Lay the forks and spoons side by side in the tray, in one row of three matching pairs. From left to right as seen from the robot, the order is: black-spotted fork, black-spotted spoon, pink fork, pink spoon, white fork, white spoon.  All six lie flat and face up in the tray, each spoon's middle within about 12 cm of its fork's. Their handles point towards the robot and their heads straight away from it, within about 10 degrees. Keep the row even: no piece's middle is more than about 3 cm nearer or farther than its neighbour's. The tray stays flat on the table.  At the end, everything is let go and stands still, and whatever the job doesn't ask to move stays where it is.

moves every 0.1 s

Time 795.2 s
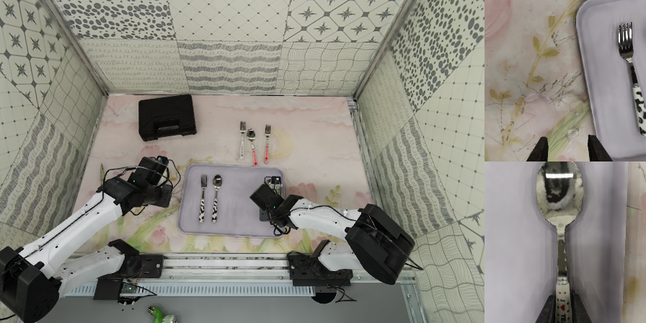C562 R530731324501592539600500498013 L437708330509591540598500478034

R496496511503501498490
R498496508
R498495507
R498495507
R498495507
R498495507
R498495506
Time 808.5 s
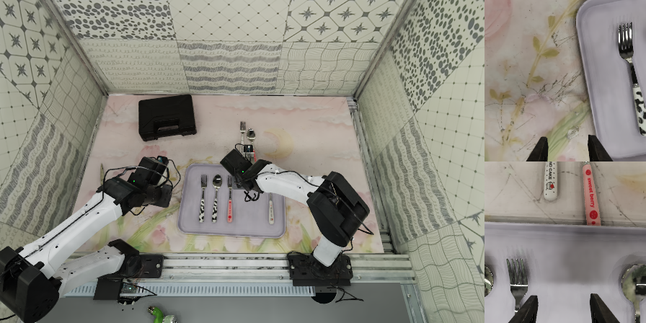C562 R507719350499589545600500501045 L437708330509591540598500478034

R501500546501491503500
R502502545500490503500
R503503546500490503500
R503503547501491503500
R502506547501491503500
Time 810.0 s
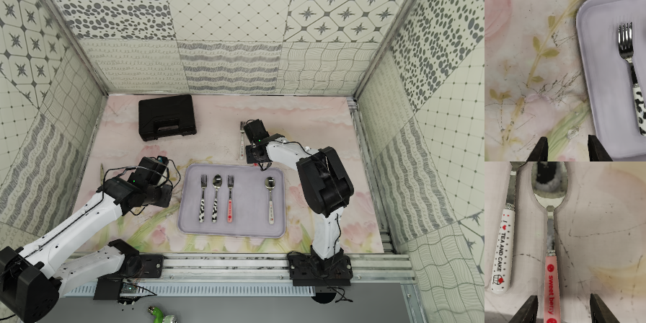C562 R518727377498591542599497511045 L437708330509591540598500478034

R491512513499497503500
R491512512499498503500
R492511512499498503500
R492509511500498503500
R493506510500498504500
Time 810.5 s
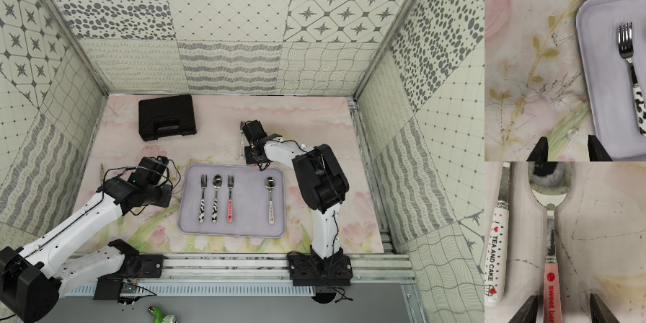C562 R517731378499592540599496512045 L437708330509591540598500478034

R493504510500498504500
R493504510501498504500
R493504510501498504500
R493504510501498504500
R494503509500498503500
R495501506
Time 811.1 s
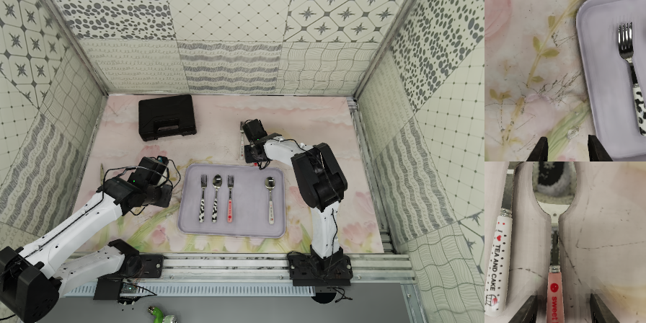C562 R516731380496592540599499513045 L437708330509591540598500478034

R497501503
hold
hold
hold
hold
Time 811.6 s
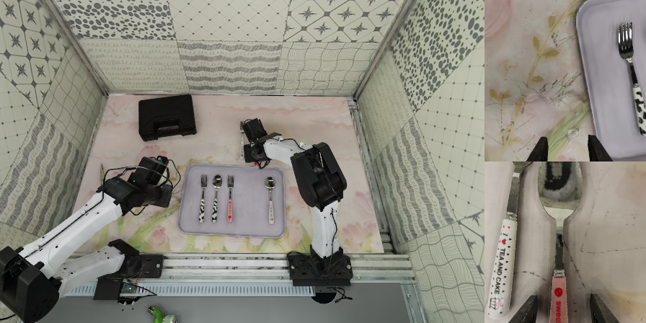C562 R516732381495592540599500514045 L437708330509591540598500478034

R500500500500501500460
R499500500500501500460
R499500500500501500477
R499500499500501500488
R499500499500500500488
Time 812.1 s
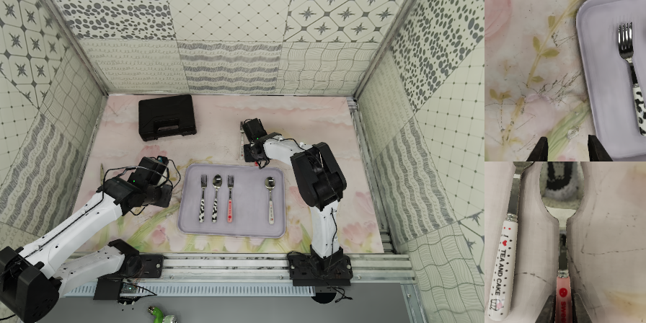C562 R515732381495592540599500514013 L437708330509591540598500478034

R499500499500500500488
R499499505
R500498510
R500497515
R501496516
R502490512
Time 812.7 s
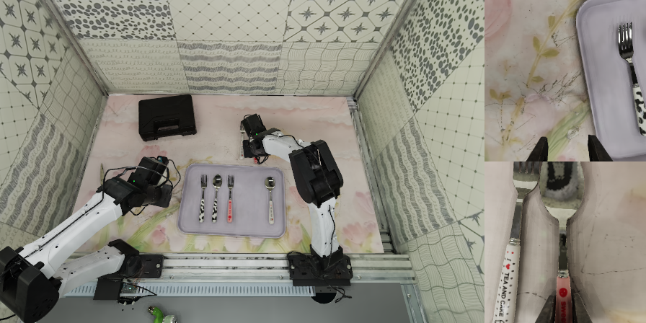C562 R515731386494591541599500513013 L437708330509591540598500478034

R502485508
R502478502500499500490
R502473499502499501490
R501469489503500501490
R498460483505500503490
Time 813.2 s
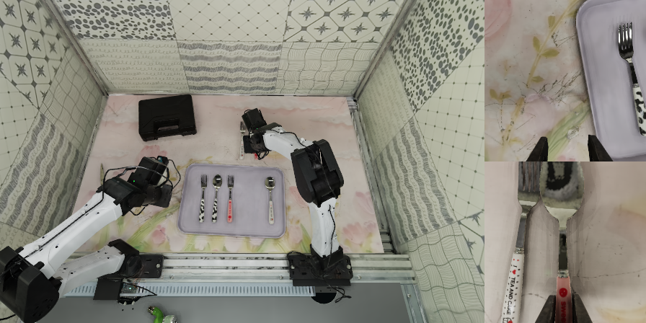C562 R515726387494591541599500512013 L437708330509591540598500478034

R496462472505501503490
R494472462503502502490
R492486455501503501490
R494494453500505501490
R497496455501506501490
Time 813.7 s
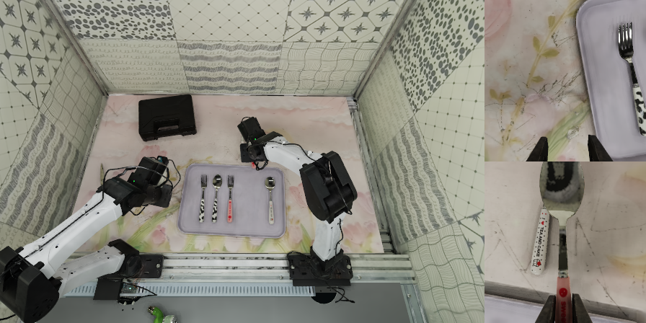C562 R511720372492591542599503512013 L437708330509591540598500478034

R497493459503507501490
R496490461504507502490
R495490462504507502490
R496491462504507502490
R497493461504507502490
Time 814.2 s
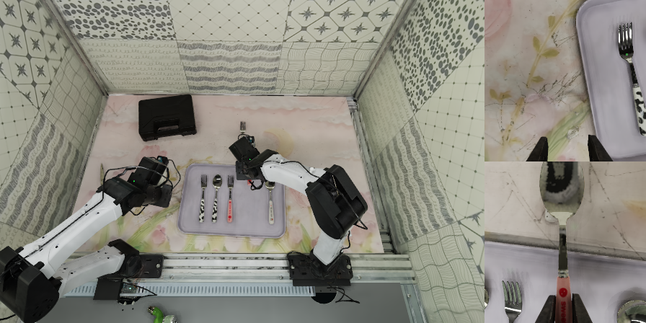C562 R508720355493591542600504508013 L437708330509591540598500478034

R498494460503507502490
R499495460503508502490
R499495461503508501490
R501497460502508500490
R503501459502508500490
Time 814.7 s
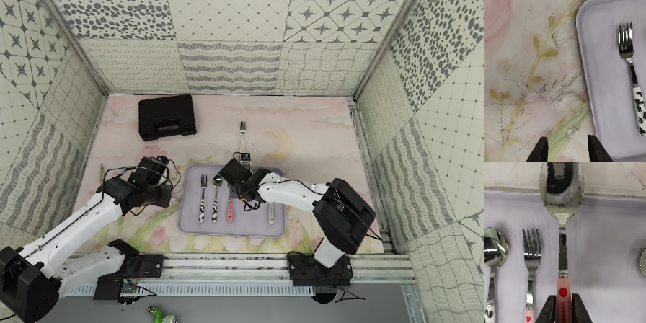C562 R503720339492590542600507505013 L437708330509591540598500478034

R505503461502508500490
R508502473502508499490
R509505481502507498490
R509508487502507498490
R510511486502505497490
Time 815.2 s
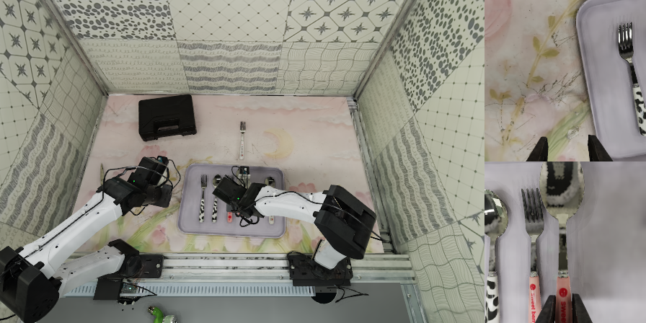C562 R501722328494591542600507500013 L437708330509591540598500478034

R508512486502504496490
R509510492502503496490
R509510496502503496490
R511510499501502495490
R510511500501502494490
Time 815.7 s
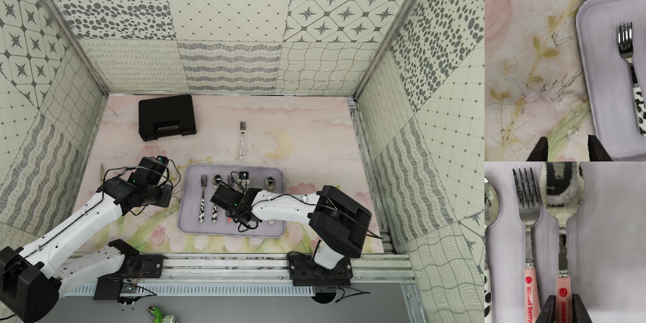C562 R501726326496591541600506498013 L437708330509591540598500478034

R510512499501501493490
R509511500501501494490
R508508501501501495490
R506504501502501496490
R506501502503501497490
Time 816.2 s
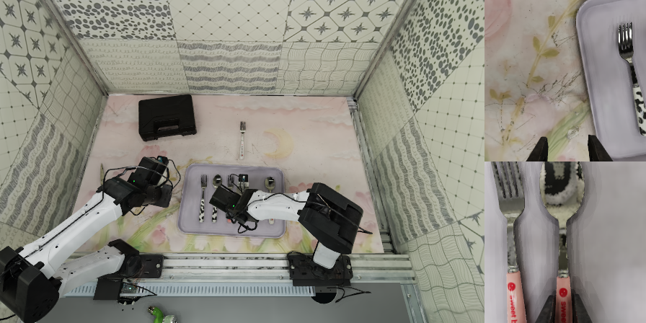C562 R502730325501592539600501497013 L437708330509591540598500478034

R505498502503501498490
R505497502503501498490
R505497502503501498490
R505497502503500498490
R505498501502500498490
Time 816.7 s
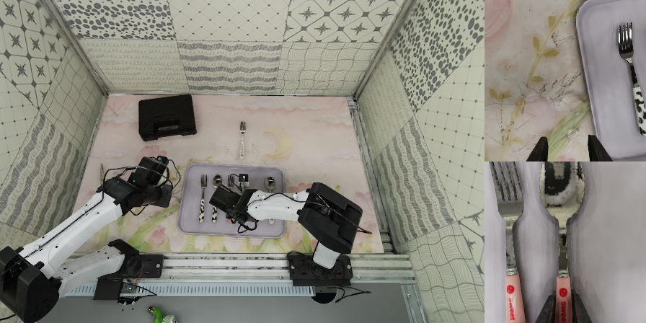C562 R502730326501592540600500497013 L437708330509591540598500478034

R504498500
R504499499
R503499499
R503499498
R502499498
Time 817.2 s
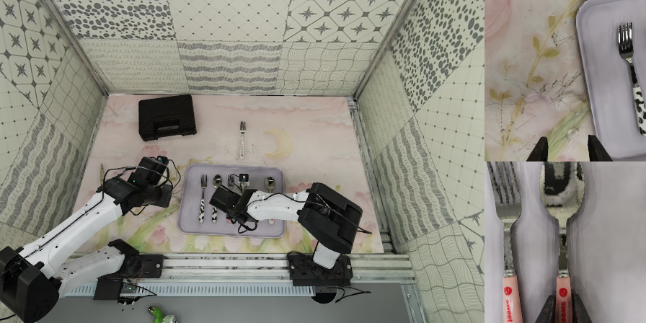C562 R503730326502591541600499496013 L437708330509591540598500478034

R502499499
hold
hold
hold
hold
hold
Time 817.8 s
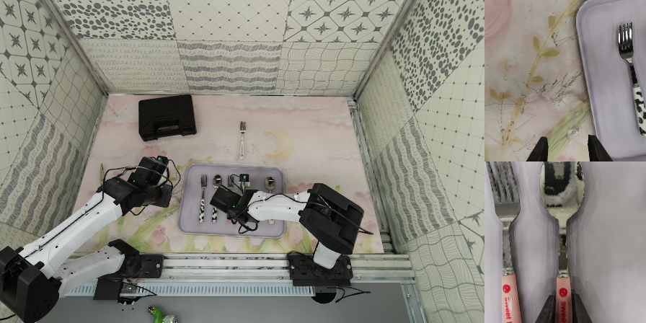C562 R503730325502591541600499497013 L437708330509591540598500478034

R500500500500500500520
R500500500500500500520
R500500500500500500517
hold
hold
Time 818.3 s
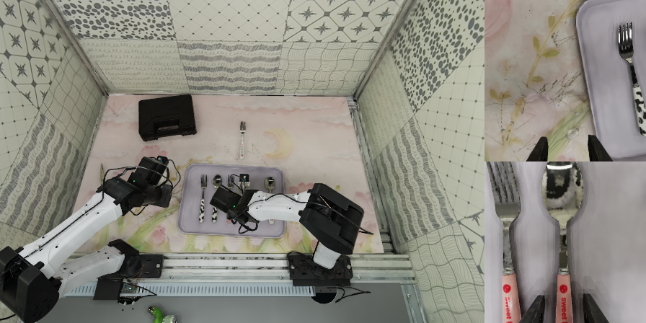C562 R503729325502591541600499497033 L437708330509591540598500478034

hold
R500491500502500503500
R499481501503500507500
R499473511504500507500
R497470521503500505500
R498480532501500501516
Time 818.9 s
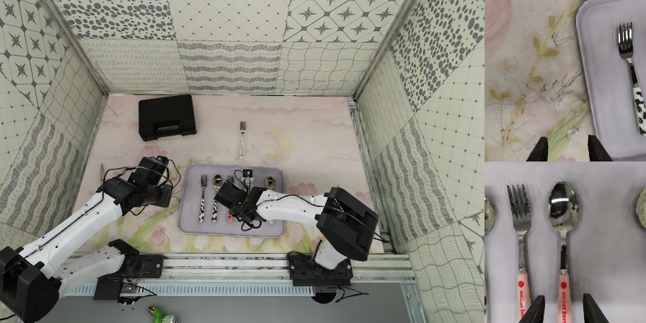C562 R504722329497589545600505496037 L437708330509591540598500478034

R496485539500499500516
R494492542499498500508
R493500541498497499500
R492504540497496499500
R490503541498496500500
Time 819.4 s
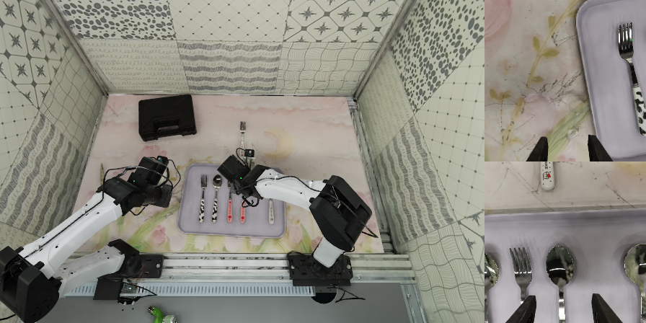C562 R506719346500589546600503493048 L437708330509591540598500478034

R488502543499496501500
R488502544499496502500
R488502545499496502500
R488502546499496502500
R488502546499496502500
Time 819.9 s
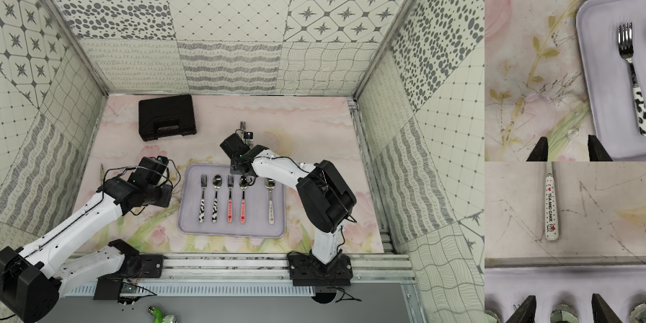C562 R505718363501589546600502494048 L437708330509591540598500478034

R489504544499496502500
R491506543498497501500
R492508542498497501500
R492511542498497501500
R493513539498497501500
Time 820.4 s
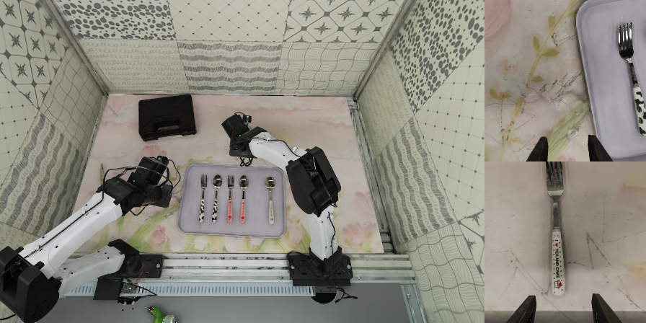C562 R504719381501588547600502494048 L437708330509591540598500478034

R493513528498497501500
R493517521497497501500
R493520516496497500500
R492521517496498501500
R494521515496498501500
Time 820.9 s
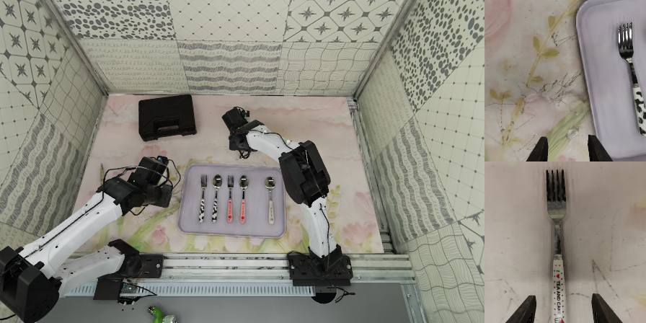C562 R504724389503589545600499495048 L437708330509591540598500478034

R495516510497498502500
R494515507497498502500
R493514506498498502500
R492516506497499502500
R493518505497499501500
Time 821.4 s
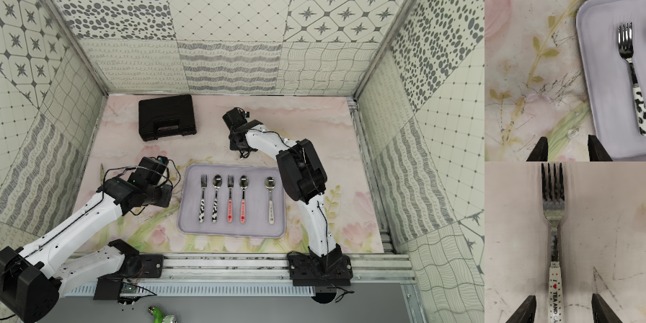C562 R504727390504590543600498496048 L437708330509591540598500478034

R493517506497499502500
R494517505497499502500
R494513505498499502500
R494511505
R494509505
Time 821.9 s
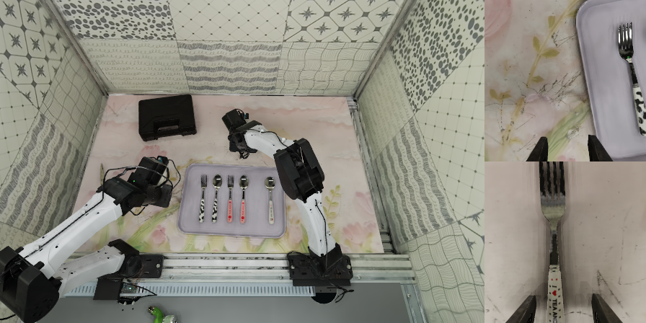C562 R504730390505591542600497496048 L437708330509591540598500478034

R494508505
R494508505
R493508505
R495507504
R496505503
R497501502
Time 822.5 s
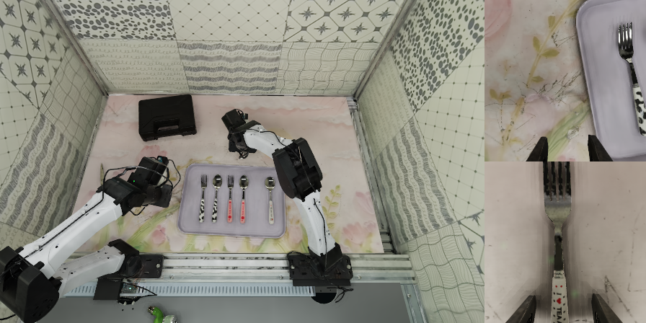C562 R503732391503591540600498496048 L437708330509591540598500478034

R498501502
R499501502
hold
hold
hold
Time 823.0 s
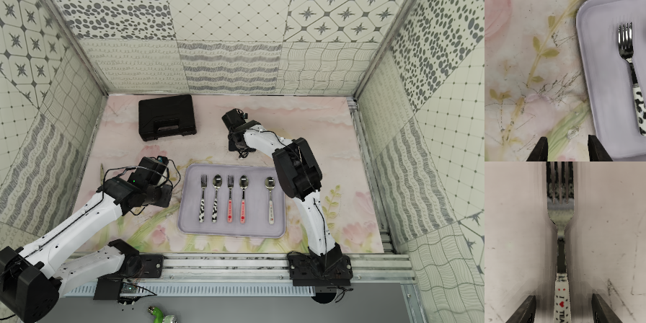C562 R503732391502591541600499497048 L437708330509591540598500478034

hold
hold
R500501499500500500460
R499500499500500500460
R500501499499500499472
R500501498499500499487
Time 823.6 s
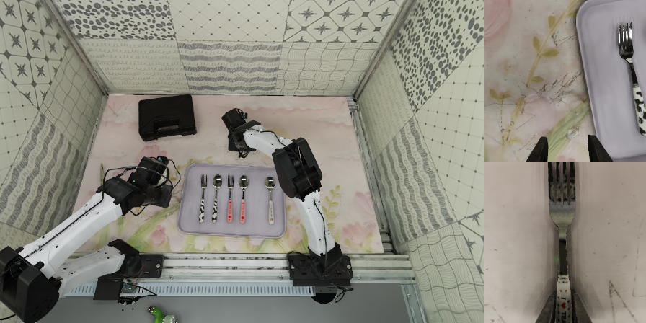C562 R502732392502591541600500497013 L437708330509591540598500478034

R500501498499500499488
R501501497499500499488
R501490497501500500490
R501479498503500501490
R503469490503500502490
R505458482504500503490
R507455471504500503490
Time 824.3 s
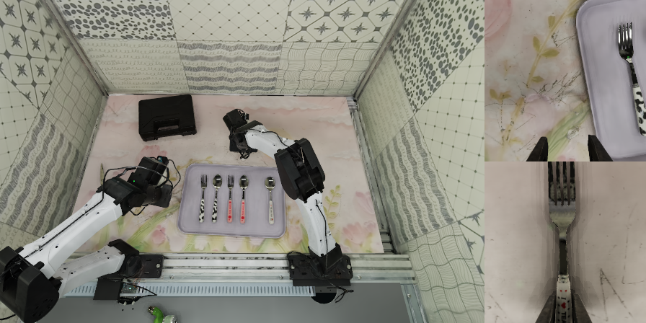C562 R504729388502591541600499497013 L437708330509591540598500478034

R506457465505500504490
R504468459505500504490
R504479457504500504490
R505485459505501504490
R505485462506502505490
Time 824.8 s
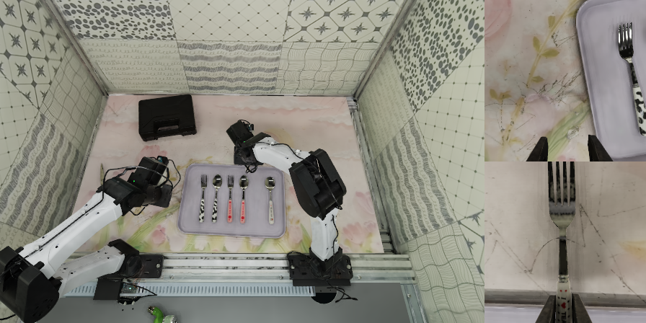C562 R508723370500592539600500499013 L437708330509591540598500478034

R505484464507502505490
R504482465508502505490
R505483465508502505490
R506485464507502505490
R507487464507503504490
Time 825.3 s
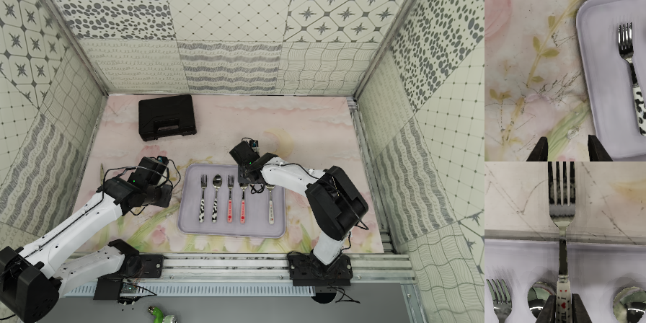C562 R511722352497591541600503500013 L437708330509591540598500478034

R508488464506503504490
R508489463506503504490
R510490462506503504490
R510493462506503504490
R510496464505503504490
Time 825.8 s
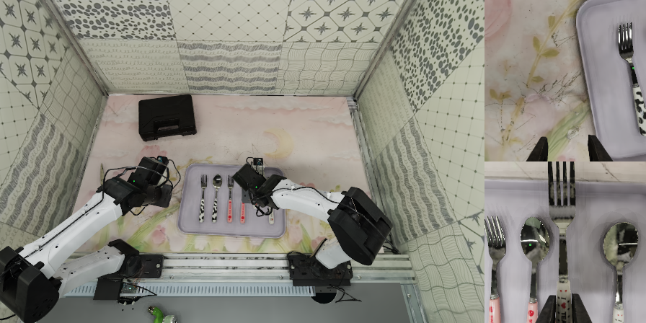C562 R514721335494590542600505502013 L437708330509591540598500478034

R508497477505504503490
R508502483504504502490
R508506487504504501490
R508508485503504500490
R506505488503503501490
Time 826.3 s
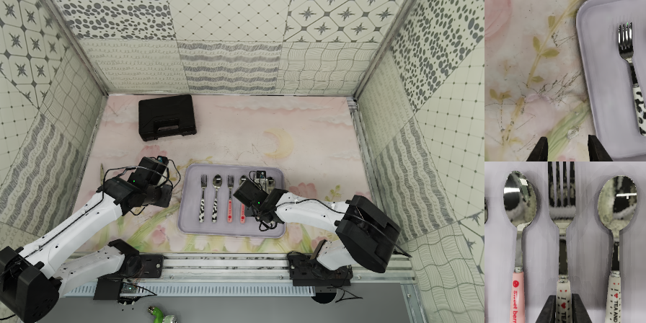C562 R516725326496591541600504502013 L437708330509591540598500478034

R503503495503503500490
R503503500503503499490
R502504502503503498490
R503507502502502497490
R502506502502502497490
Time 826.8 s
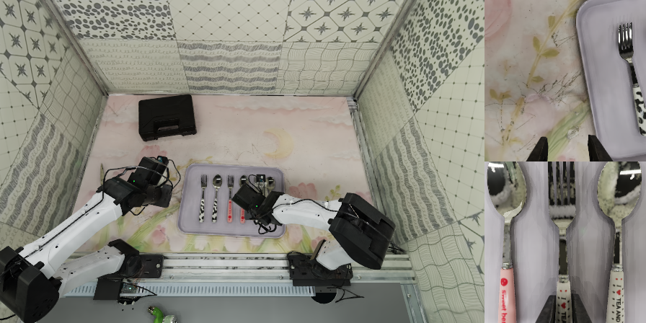C562 R517729324499592540600501500013 L437708330509591540598500478034

R501504503502502498490
R500501504502501499490
R498497504503501500490
R499496503503501500490
R499496503
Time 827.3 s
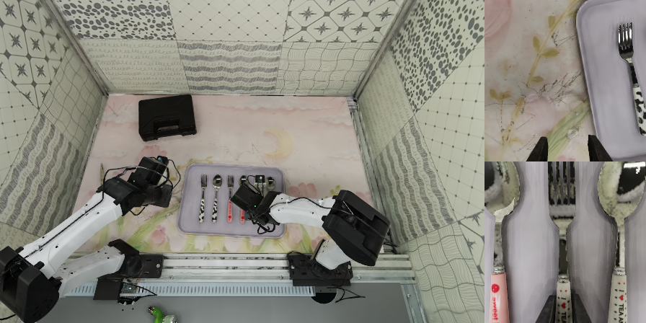C562 R517730325502592539600498500013 L437708330509591540598500478034

R499496502
R499496502
R499496502
R500497503
R500497503
R500497502
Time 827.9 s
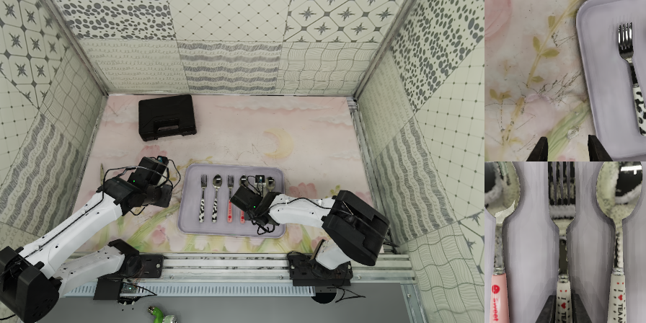C562 R517730325502591541600498499013 L437708330509591540598500478034

R499497501
R499498501
R499498501
R499498501
R499498501
R499498500
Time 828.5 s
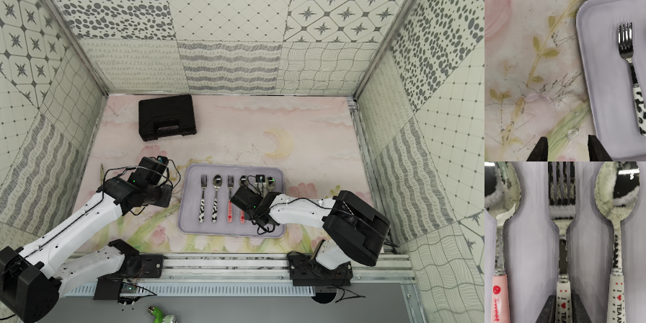C562 R517730325502591541600498499013 L437708330509591540598500478034

hold
hold
hold
hold
R500501500500500500528
R500500500500500500528
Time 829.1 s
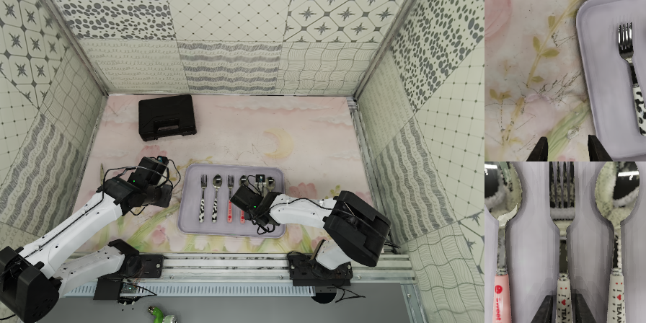C562 R517730325502591542600498499029 L437708330509591540598500478034

R500500500500500500521
hold
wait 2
R500490500502500504500
R499480500505500509500
R502468498504500508500
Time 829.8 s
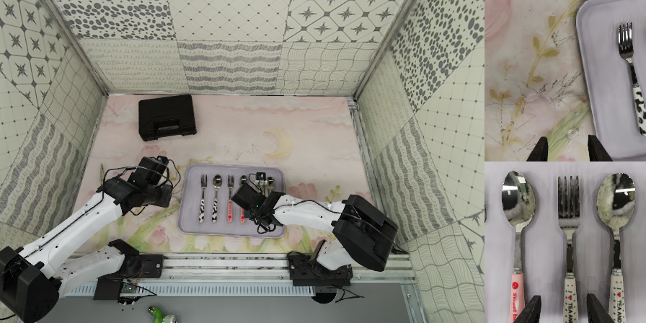C562 R515724326495589546600506499039 L437708330509591540598500478034

R508467493502500503500
R515470487497500496500
R518469484495499493500
R522469481494500491500
R526471477493500490500
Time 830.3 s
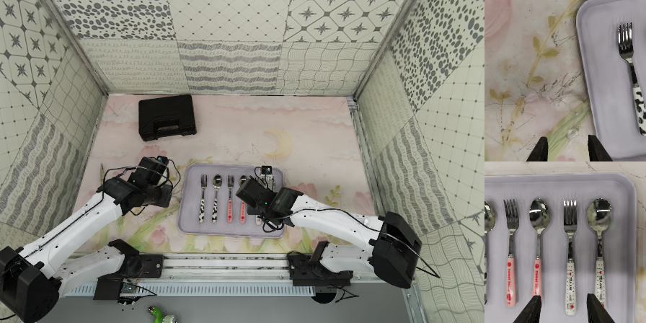C562 R517708324492588547600509500039 L437708330509591540598500478034

R527476476493500489500
R528480478493500489500
R523490484495501491500
R517498489496501493500
R511504493497501494500
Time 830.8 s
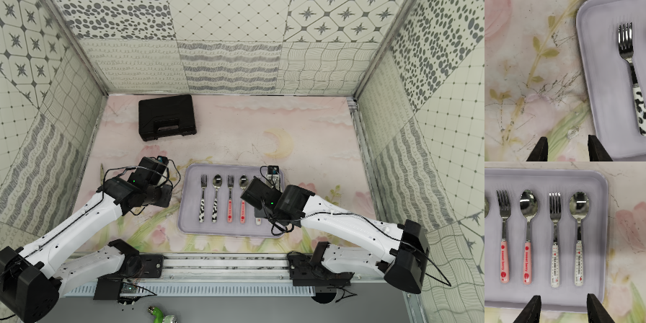C562 R523700318498590543600502500039 L437708330509591540598500478034

R507504496497501496500
R505503497498501497500
R504503498
R502502499
R501502500
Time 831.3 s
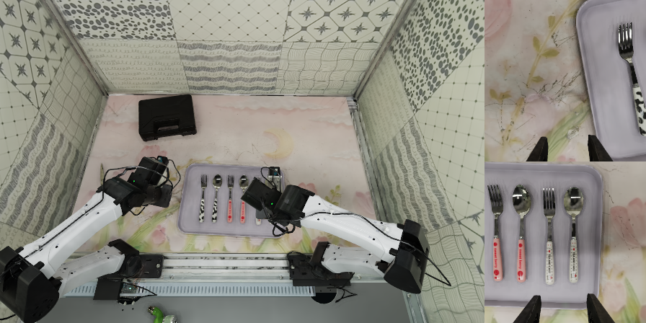C562 R524700317501591542600500500039 L437708330509591540598500478034

hold
hold
hold
hold
hold
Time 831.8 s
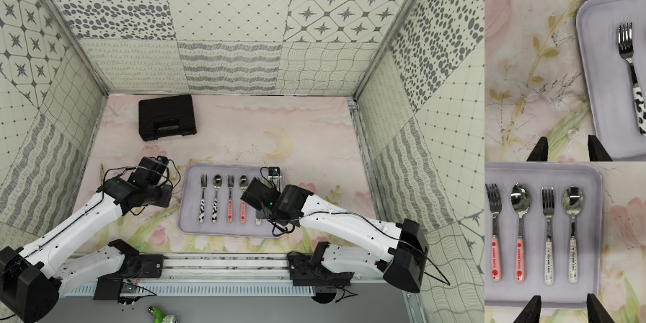C562 R524701317501591541600499500039 L437708330509591540598500478034

hold
hold
hold
hold
hold
